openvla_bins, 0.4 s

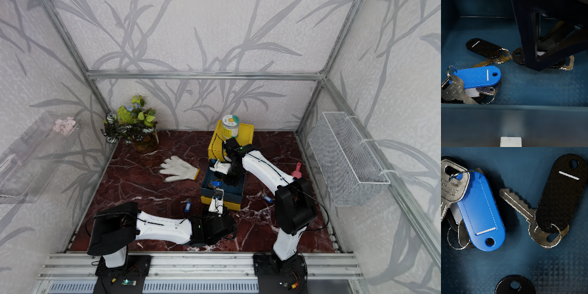R 38 155 868, -23 55 80, 40 -70 60, 21. L -5 229 813, 18 -44 88, 98 17 -11, 12. Camera 887, 1 -64 -77

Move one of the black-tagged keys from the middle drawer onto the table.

128 128 128 128 128 128 0 128 128 128 128 128 128 0
